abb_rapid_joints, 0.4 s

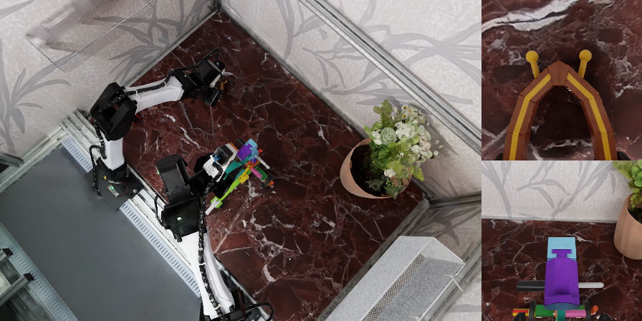R joints 65 98 113 -67 55 44, 286 -15 364, 89 -3 -45, -1 -100 4, 46. L joints -3 115 78 -29 -7 -11, 460 295 39, 41 9 -91, 16 -99 -2, 68. Camera 179 -152 1166, 15 15 -98, 71 -70 0
T_ROB_R: MoveAbsJ [65.5,98.1,112.6,-66.8,55.4,43.8], vmax, fine, tool0;
T_ROB_R: g_MoveTo 46.0;
T_ROB_L: MoveAbsJ [-3.4,114.7,77.8,-28.9,-6.7,-11.4], vmax, fine, tool0;
T_ROB_L: g_MoveTo 67.5;

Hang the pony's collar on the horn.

T_ROB_R: g_MoveTo 45.7;
T_ROB_L: MoveAbsJ [-6.9,103.1,65.6,-26.5,-0.9,-1.2], vmax, fine, tool0;
T_ROB_L: g_MoveTo 26.8;
